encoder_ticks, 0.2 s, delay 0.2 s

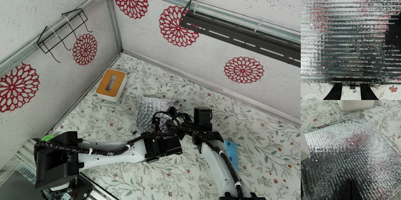R joints 28 131 95 -19 -40 -41, 425 55 76, 9 78 -61, 99 -11 1, 0. L joints -45 113 74 -43 -24 -66, 319 79 48, 40 19 -90, 38 -92 -2, 30. Camera 154 -3 764, 42 24 -87, 49 -87 -1
2369,3534,3125,1829,1588,1580,0,1541,3333,2895,1555,1772,1293,30

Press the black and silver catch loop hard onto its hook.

2372,3544,3130,1798,1611,1581,0,1542,3333,2895,1560,1778,1296,30
